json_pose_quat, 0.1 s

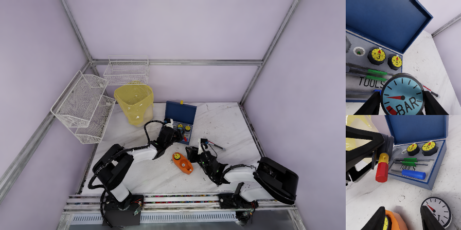R 266 -63 98, 81 45 -37, 25 -84 -48, 46. L 361 1 139, 72 -54 -44, -20 -77 61, 51. Camera -128 64 901, 64 -2 -77, -2 -100 2
{"right": {"position": [0.266, -0.063, 0.098], "rotation": [0.281, -0.829, 0.015, -0.484], "gripper": 0.046}, "left": {"position": [0.361, 0.001, 0.139], "rotation": [0.339, 0.848, 0.044, 0.405], "gripper": 0.051}}

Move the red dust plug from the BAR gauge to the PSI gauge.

{"right": {"position": [0.269, -0.057, 0.130], "rotation": [0.352, -0.760, 0.090, -0.539], "gripper": 0.045}, "left": {"position": [0.360, 0.002, 0.135], "rotation": [0.336, 0.851, 0.043, 0.402], "gripper": 0.010}}
